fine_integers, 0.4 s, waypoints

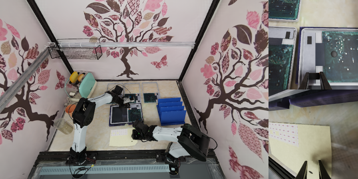R 136 -52 20, 14 50 -85, 8 -87 -50, 19. L 384 -14 50, 4 -63 -78, -100 -7 1, 19. Camera -127 -62 892, 64 0 -77, -2 -100 -1
13604,-5156,2005,-26082,-557,-2166,1908,38364,-1413,4995,19000,-17708,6630,1859

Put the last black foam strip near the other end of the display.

13892,-4854,1697,-25964,-571,-2352,1836,38973,-1437,3952,18759,-17776,7003,1396
